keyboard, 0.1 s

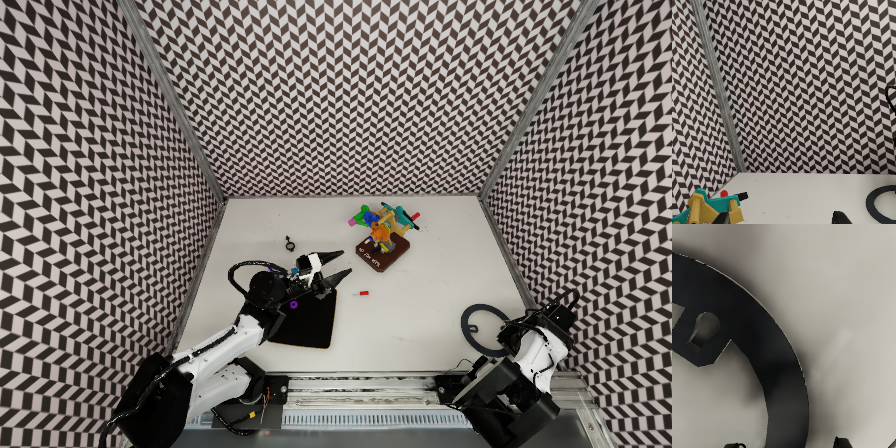R 490 847 217, 20 97 15, 58 0 -82, 39. L 6 570 340, 91 -25 33, 38 20 -90, 45. Camera 881, -1 78 63, 100 2 0

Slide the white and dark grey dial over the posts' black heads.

R> f3 x1
